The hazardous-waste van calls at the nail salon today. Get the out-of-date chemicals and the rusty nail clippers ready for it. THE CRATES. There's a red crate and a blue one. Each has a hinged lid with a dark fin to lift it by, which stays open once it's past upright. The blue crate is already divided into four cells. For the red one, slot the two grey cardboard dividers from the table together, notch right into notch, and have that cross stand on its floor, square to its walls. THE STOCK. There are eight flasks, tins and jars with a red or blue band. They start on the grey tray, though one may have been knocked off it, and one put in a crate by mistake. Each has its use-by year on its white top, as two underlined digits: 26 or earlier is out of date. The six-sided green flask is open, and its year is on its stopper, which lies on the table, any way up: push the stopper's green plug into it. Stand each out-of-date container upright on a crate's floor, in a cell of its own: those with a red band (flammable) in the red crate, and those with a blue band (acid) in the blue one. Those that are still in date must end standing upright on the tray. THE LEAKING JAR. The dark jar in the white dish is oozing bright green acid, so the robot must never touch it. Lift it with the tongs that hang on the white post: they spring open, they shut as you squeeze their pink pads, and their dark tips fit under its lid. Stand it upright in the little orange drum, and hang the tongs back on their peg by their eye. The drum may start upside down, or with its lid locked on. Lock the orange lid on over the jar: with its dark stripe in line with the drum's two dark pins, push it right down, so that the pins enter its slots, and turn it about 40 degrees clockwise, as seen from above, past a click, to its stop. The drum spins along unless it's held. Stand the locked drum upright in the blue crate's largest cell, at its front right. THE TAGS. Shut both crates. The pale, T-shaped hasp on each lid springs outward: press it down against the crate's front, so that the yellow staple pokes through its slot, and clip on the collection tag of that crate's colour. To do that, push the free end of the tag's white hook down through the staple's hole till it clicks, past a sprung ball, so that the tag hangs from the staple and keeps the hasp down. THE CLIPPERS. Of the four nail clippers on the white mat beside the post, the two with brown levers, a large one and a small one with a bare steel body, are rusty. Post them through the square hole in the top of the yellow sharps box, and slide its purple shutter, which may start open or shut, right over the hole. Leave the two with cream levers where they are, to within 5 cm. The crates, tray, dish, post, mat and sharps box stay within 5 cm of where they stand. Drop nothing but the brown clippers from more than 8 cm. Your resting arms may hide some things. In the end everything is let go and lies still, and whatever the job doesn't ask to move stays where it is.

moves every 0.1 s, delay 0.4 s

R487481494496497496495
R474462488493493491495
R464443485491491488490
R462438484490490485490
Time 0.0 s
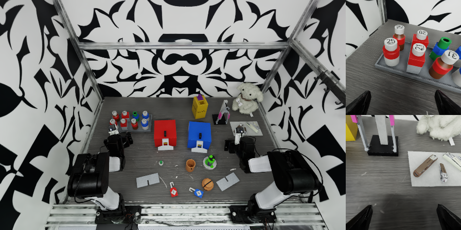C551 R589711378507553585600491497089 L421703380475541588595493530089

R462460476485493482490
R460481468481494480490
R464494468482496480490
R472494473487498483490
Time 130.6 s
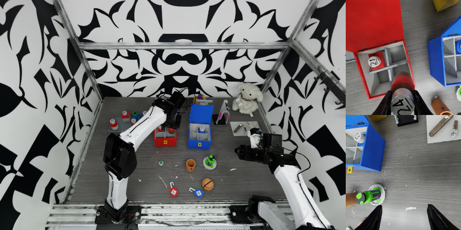C551 R584687347477580556597526503062 L496680379507593536598501480027

L494513499
L495522499
L498526500
L503527503
L505526505503501498500
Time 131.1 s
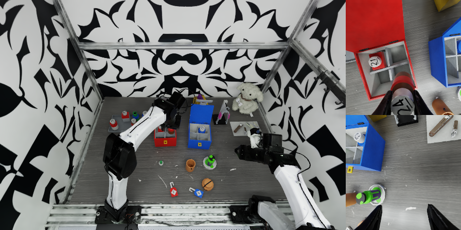C551 R584687347477580556597526503062 L495681379506593536598501481027

L506523506504501498500
L506519506503501498500
L506514506503500498500
L505508505503500498500
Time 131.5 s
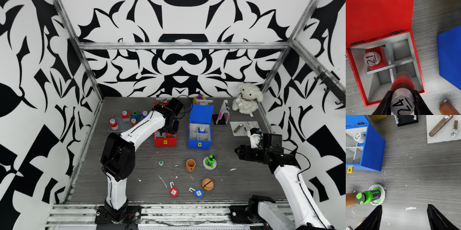C551 R584687347477580556597526503062 L493691377504594534598502481027

L504510504
L503511502
L503511502
L503511501
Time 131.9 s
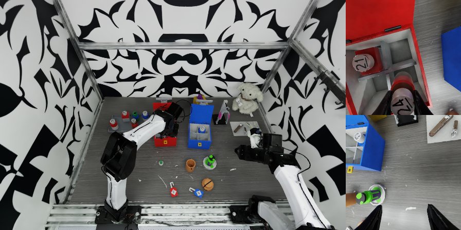C551 R584687347477580556597526503062 L493697378505593535598502480027

L503512501
L503513501
L503511501
L503509500
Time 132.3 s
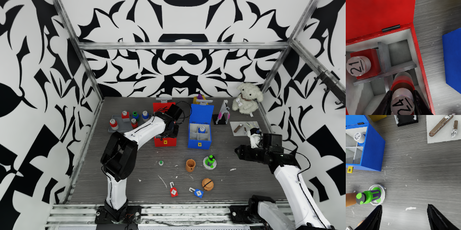C551 R584687347477580556597526503062 L494700378506593537598501480027

L502508500
L502508499
L501509499
L501508499
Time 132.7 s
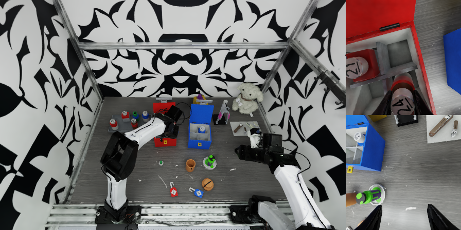C551 R584687347477580556597526503062 L494701379507592538598501480027

L501508499
L501507499
L500507499
L500507500
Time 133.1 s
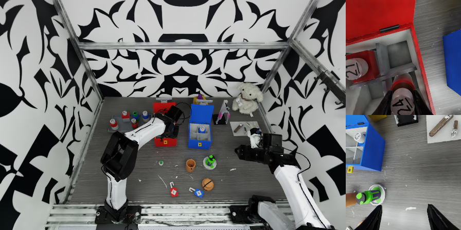C551 R584687347477580556597526503062 L494701379507592538598501480027

L500505500
L500503500
hold
hold
L500500499499500500514
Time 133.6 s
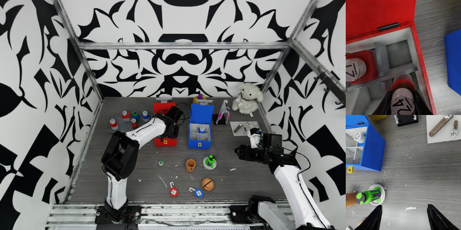C551 R584687347477580556597526503062 L494703379506593537598501480027

L500500499499500500506
hold
L500500498
L500500498
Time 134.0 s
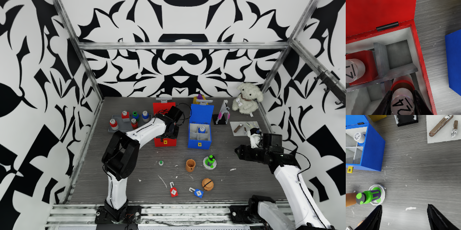C551 R584687347477580556597526503062 L494703379506593537598501481028

hold
hold
L496480497
L491460497
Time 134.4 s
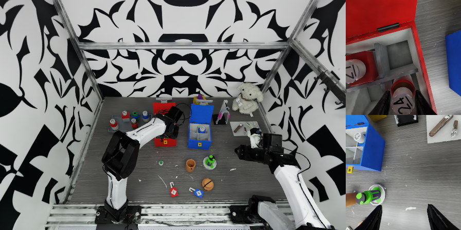C551 R584687347477580556597526503062 L494703379506593537598501481033

L477461495499498500514
L464469494499496499514
L453479490498495500508
L465486490
L468490490499499500500
L466491491500499499500
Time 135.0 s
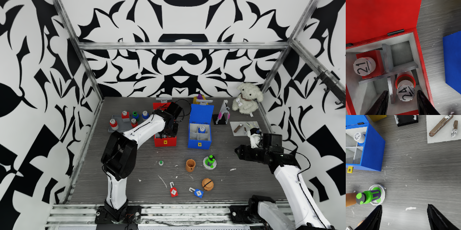C551 R584687347477580556597526503062 L491696379505593535598501482042

L459490490500498499500
L468488494
L469488499501499499500
L468490502
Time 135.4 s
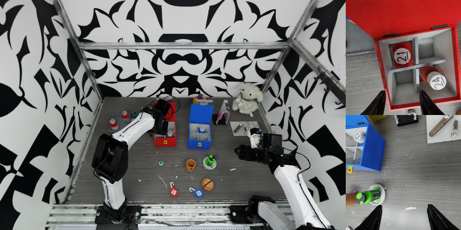C551 R584687347477580556597526503062 L479694378502595532599502489046

L461492502500500499500
L469492501
L471492504
L471492507502502499500
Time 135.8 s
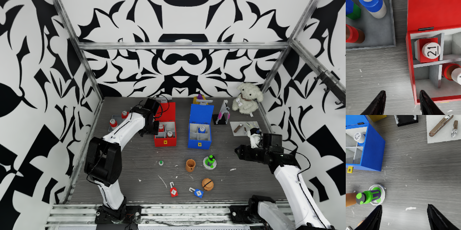C551 R584687347477580556597526503062 L467693377501595531600501494046

L466493512501502499500
L472493511
L473493515502502500500
L473497516501502500500
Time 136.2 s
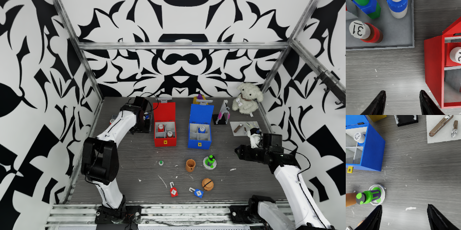C551 R584687347477580556597526503062 L455693379500596529600501497046

L468498519
L474498514
L473497514501502500500
L472496515501502500500
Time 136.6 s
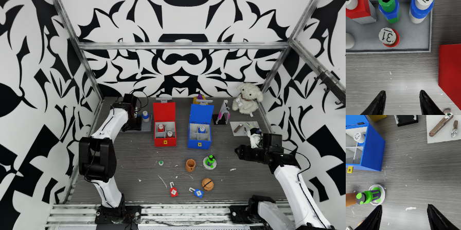C551 R584687347477580556597526503062 L445692382499596529600501500046

L467496520501502499500
L474497514
L472498513500501500500
L473498514
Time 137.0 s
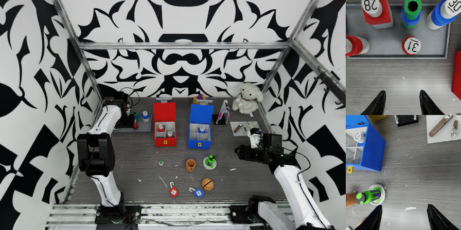C551 R584687347477580556597526503062 L434693387498596527600501502046

L470497518501502499500
L475499513
L477499509500501499500
L483498508
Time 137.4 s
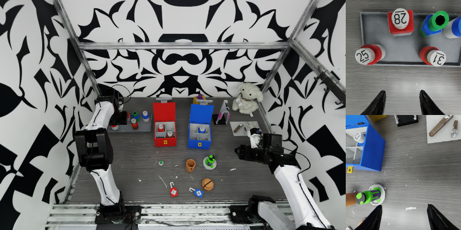C551 R584687347477580556597526503062 L424693391498596527600501504046

L485497511
L487498509500502499500
L489498507
L490498505
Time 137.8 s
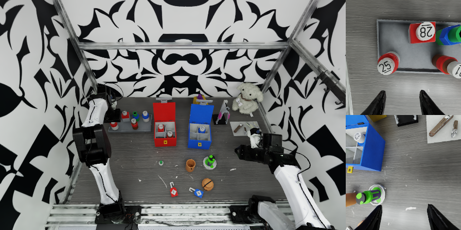C551 R584687347477580556597526503062 L414694395497596526600501506046

L492498504
L493498504
L493498505
L493498505
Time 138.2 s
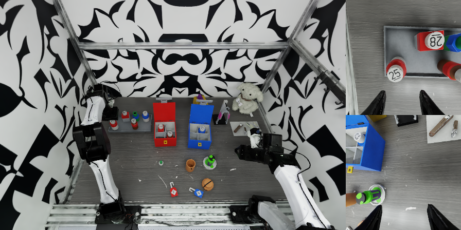C551 R584687347477580556597526503062 L410694398497597526600501506046

L495498504
L498498503
L500498502
L501497503
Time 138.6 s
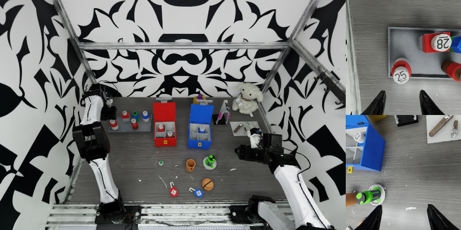C551 R584687347477580556597526503062 L407694399498597525600501506046

L501497503
L500497503
L500499502
hold
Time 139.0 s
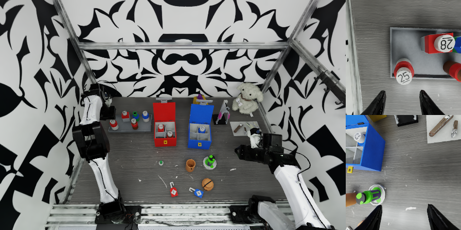C551 R584687347477580556597526503062 L406694399498597525600501506046

hold
hold
hold
L499509503
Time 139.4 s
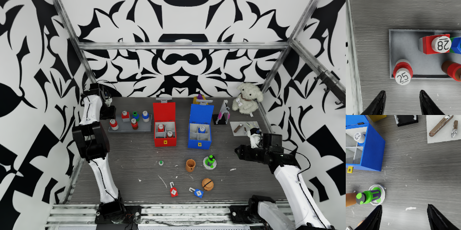C551 R584687347477580556597526503062 L406693400499597526600500504046

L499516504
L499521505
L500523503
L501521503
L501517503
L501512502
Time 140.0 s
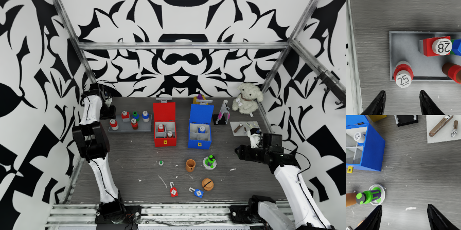C551 R584687347477580556597526503062 L406695401499596527600500504046

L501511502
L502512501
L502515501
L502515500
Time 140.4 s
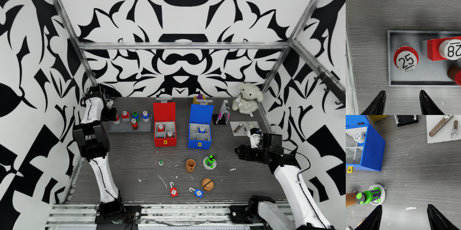C551 R584687347477580556597526503062 L406700402499596526600500504046

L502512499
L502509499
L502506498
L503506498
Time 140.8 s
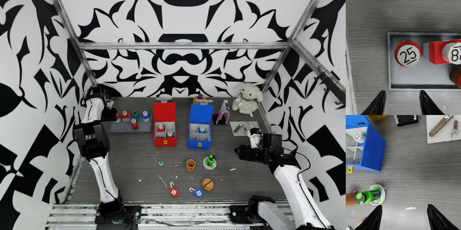C551 R584687347477580556597526503062 L406701403499596527600500504046

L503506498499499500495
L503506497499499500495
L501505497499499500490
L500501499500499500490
